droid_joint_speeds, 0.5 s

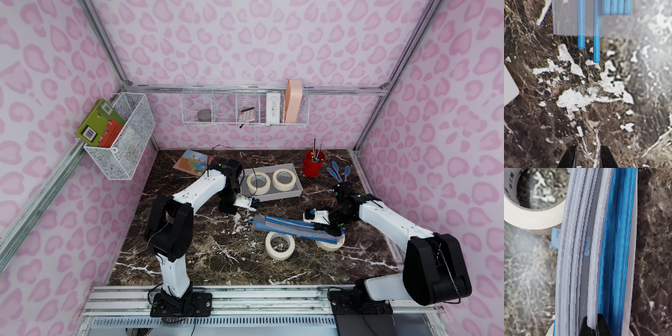R joints 9 82 49 -48 -27 -74, 243 -191 84, 6 46 -88, 99 -10 2, 2. L joints -24 107 84 -65 8 77, 313 137 99, -3 -14 -99, -98 19 1, 18. Camera -104 70 871, 64 -1 -77, -1 -100 0

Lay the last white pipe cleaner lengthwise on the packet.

[0.00, 0.00, -0.01, 0.01, -0.01, 0.00, 1.00, 0.00, 0.00, 0.00, 0.00, 0.00, 0.00, 0.80]
